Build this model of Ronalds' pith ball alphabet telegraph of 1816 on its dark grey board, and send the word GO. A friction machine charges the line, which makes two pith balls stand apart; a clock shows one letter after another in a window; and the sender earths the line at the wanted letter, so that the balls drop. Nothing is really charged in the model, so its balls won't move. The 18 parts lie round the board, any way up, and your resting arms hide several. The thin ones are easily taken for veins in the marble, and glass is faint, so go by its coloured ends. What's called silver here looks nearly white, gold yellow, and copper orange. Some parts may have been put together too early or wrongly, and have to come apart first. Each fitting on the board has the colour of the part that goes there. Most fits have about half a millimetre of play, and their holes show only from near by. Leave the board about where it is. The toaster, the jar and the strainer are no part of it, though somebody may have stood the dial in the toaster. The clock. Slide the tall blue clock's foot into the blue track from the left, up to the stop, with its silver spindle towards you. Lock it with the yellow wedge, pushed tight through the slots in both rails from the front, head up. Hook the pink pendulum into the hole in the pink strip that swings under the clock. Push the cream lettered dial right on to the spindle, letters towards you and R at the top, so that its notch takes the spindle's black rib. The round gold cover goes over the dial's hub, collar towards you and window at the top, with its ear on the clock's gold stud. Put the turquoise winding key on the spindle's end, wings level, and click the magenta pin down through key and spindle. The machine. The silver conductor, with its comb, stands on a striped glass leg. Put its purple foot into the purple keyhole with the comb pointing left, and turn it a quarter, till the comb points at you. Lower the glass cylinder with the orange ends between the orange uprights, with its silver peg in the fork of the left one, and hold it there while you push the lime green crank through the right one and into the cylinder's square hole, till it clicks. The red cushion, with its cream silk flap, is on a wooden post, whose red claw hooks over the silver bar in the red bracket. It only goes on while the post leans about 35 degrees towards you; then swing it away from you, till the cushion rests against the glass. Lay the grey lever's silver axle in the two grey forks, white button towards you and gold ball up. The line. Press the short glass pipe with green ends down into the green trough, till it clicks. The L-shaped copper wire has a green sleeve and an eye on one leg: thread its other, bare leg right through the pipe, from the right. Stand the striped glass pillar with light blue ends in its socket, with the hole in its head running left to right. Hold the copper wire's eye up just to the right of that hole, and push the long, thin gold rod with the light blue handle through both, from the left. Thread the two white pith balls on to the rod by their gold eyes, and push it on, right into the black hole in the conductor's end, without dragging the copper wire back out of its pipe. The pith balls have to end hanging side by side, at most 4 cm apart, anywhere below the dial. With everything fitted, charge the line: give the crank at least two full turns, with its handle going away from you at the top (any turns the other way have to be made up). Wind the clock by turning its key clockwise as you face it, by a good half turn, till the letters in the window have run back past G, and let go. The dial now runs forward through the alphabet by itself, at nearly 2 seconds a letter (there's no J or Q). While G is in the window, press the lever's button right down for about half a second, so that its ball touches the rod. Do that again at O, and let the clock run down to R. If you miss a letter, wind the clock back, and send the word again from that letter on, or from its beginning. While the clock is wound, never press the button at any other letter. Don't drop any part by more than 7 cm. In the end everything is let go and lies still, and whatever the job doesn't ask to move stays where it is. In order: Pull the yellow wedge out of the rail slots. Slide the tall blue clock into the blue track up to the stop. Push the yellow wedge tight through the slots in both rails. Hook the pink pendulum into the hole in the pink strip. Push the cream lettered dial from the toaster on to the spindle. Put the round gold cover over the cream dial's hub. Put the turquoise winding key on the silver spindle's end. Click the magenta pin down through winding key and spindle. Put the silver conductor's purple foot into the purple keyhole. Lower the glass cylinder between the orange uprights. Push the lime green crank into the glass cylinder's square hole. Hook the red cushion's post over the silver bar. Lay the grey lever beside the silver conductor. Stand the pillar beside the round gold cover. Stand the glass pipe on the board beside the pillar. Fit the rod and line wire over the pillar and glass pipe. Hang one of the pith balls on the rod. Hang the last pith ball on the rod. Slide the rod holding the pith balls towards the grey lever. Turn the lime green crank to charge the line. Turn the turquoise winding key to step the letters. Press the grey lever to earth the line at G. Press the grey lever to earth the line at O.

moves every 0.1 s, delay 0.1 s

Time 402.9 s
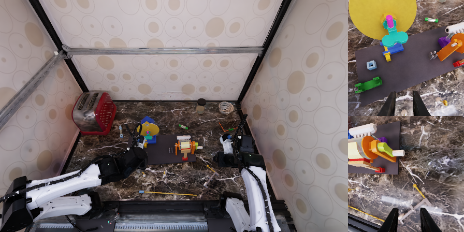C551 R553685329471587541596529507029 L460681336524567571596497471025

R512516490474538495500 L460484498510533495500
R511518491475537494500 L468485496511534496500
R510519492476537494500 L473488494511534497500
R508525493478536494500 L477490492510534498500
R506529494479534494500 L478487492512534497500
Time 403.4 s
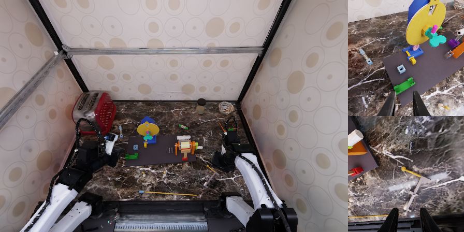C551 R554695324485598512590519461029 L431676339537557574590497457025

R505535493481527494500 L479483493513532496500
R504540491482521495500 L478475496515530495500
R504528495490513495500 L479471501516525494500
R504514501497508496500 L477472505515520494500
R504504506502504496500 L491476503514517495500
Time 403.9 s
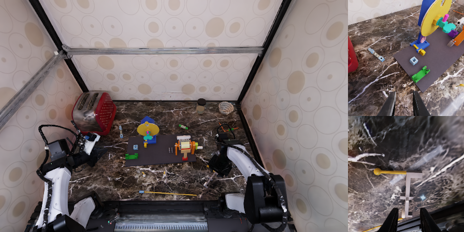C551 R553707319489599490577502436029 L412676340549555568582496443025

R505502505502503496500 L503479501513513496500
R505502504501502497500 L511481499512510497500
R505502503501501497500 L510481501511507496500
R505501502501501497500 L508483503509506496500
R504501501 L507485504508505495500
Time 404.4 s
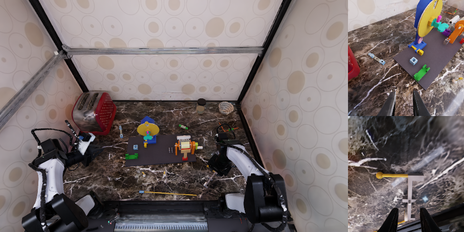C551 R553707321490599492575502434029 L410674339556551565577499436025

R503501500 L505486504506504496500
L504489503505503496500
L503492502503502497500
L502497501
hold
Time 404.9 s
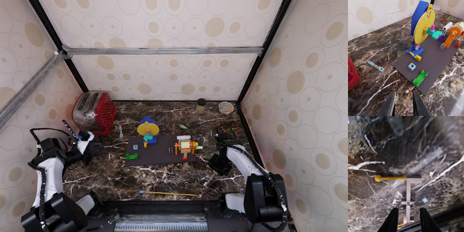C551 R554708321492599492574501433029 L411671340560545566574500433025

hold
hold
hold
R500508500499500501500
R500517499498501502500
R499522499498500503500
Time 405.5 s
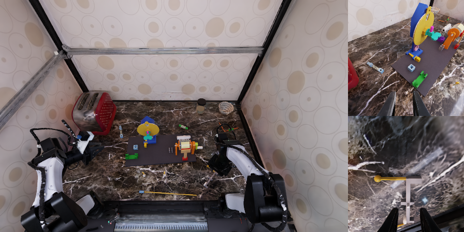C551 R554709320492599492574500433029 L411670340561545566574500432025

R498521502500500503500
R497516505502500504500
R496510507502499504500
R496508506502499503500
R495508504502499503500
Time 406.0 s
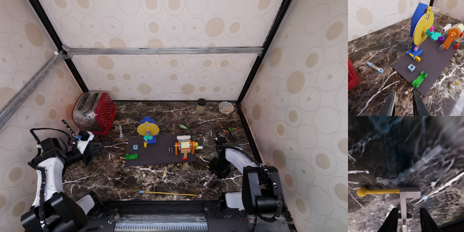C551 R555716319491599489573499432029 L411670340561545566574500432025

R495509502501499503500
R495509501501499503500
R495509502
R495507502
R495504502
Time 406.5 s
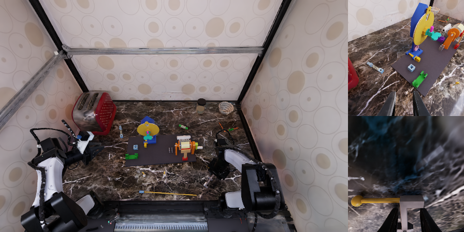C551 R555719319491599490573500432029 L411670340561545566574500432025

R495502503
R495501502
R495501502
R495501502
R495501502
R495501502
R496501502
R495501502500499502470
R495501502500499502470
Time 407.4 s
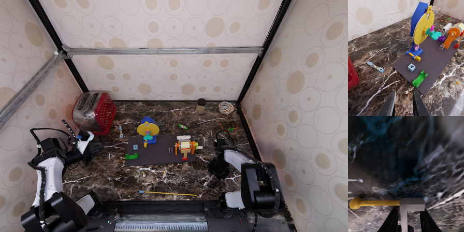C551 R555720319491599490573500432020 L411671340560545566574500433025

R495501502500499502489
R496501502500499502494
R496501502500499502494
R496501502500499502494
R496501502
R497501502
R497501502
R497501502
R497501502
R497501502
R497501502
R497501502
R497492498499499502494 L509500498492495499500
R497484495498499502494 L519501496484490497500
R495474496498498503494 L533498492481487497505
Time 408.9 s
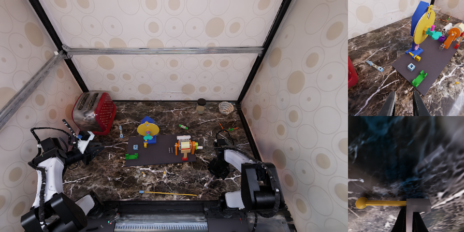C551 R555720319490599490573500432007 L413670340560547565574497433025

R494466498500498505494 L538498490479484497505
R488460502502497509493 L540500489478481496505
R483458501503496514494 L539501491477479495500
R470452506507495522494 L539499493477477496500
R458446511511493529493 L539494495479476497500
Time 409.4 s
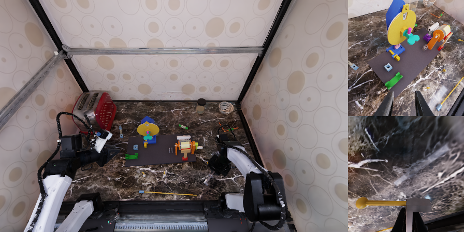C551 R551708321483598494574509434007 L435667333558560555576483437031

R448445518515492535494 L544485496481476497500
R442447522518491539493 L548483497481476497500
R439452523519490541493 L553486495479477497505
R437452526521489541493 L556488492478478498505
R438451527523489541493 L558489490479479498505
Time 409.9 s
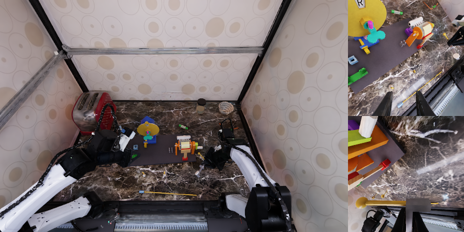C551 R535693327447585506568547443007 L461661325556573540580467450034

R440451526523489541493 L560489489479481498500
R453460518518491535493 L561492489479482498500
R464467512514493529493 L563493488479484498500
R477474508511495520493 L562501490481487498500
R485479505508496513493 L559508492483488499500
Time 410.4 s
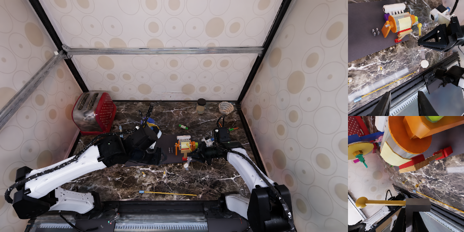C551 R519684334419558513548577459007 L491658319552582525585455471037

R490480504507497509493 L544516496486491500500
R493483503506497507493 L533520499490493501500
R494485502506497506493 L516514500494496500500
R495486501506497505493 L509505501497497499500
R496488501505498504493 L505498502500498497500
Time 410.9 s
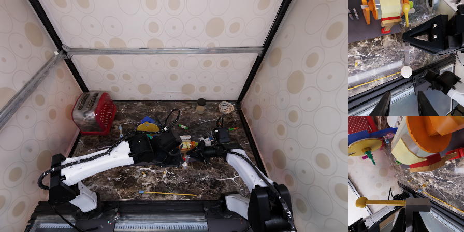C551 R516682335415552514544582462007 L506664317548586516587454485037

R497491501504498503493 L504497503501498497500
R498495501 L504498503
R499498501 L503498503
L502499502
hold
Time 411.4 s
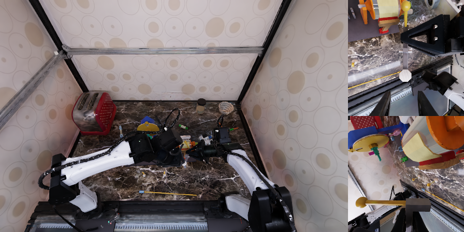C551 R515679335413548514541584465007 L507664317550585516587452486037

hold
L498501502
L498502501
L498502501
L498502500
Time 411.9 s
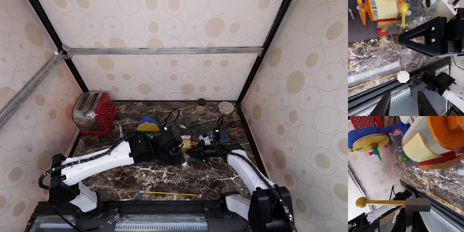C551 R515679335413548514541584466007 L507663318551584517586451486037

L498501500
hold
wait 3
L502504500
L505510500
L508513501500500501500
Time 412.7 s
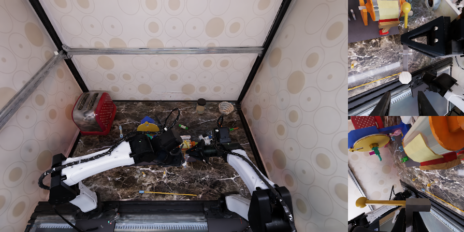C551 R515679335413548514541585466007 L507664318550585517587452486037

L511515501
L513515503
L512518503
L511518503
L509514502
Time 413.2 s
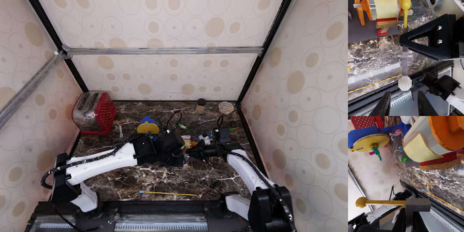C551 R515679335413548514541585466007 L509668318550585518587452486037

L509513502
L508514502
L508516502
L508516502
L507513502
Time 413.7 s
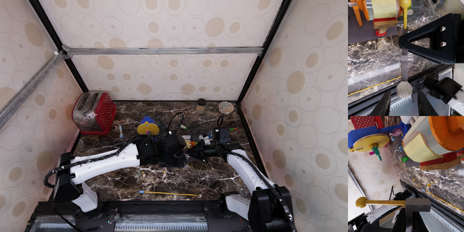C551 R515679335413548514541585466007 L511670319550585518586452486037

L506511501
L505509501
L504509500
L504509500
L504509500
